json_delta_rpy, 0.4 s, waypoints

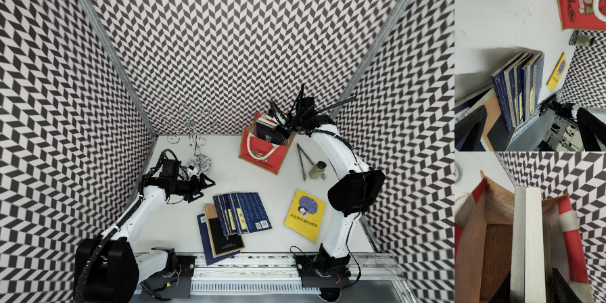R 536 -162 263, 62 43 -66, 77 -51 38, 34. L 266 161 152, 23 -75 -62, 18 -60 78, 93. Camera -42 64 796, 63 1 -78, 0 -100 -1

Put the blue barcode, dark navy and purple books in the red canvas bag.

{"right": {"position": {"x": 13.2, "y": 8.9, "z": -54.3}, "rotation": {"roll": 3.4, "pitch": 5.7, "yaw": 2.1}, "grip": 0.00}, "left": {"position": {"x": 0.0, "y": 0.0, "z": 0.2}, "rotation": {"roll": 0.0, "pitch": -0.1, "yaw": -0.1}, "grip": 1.00}}
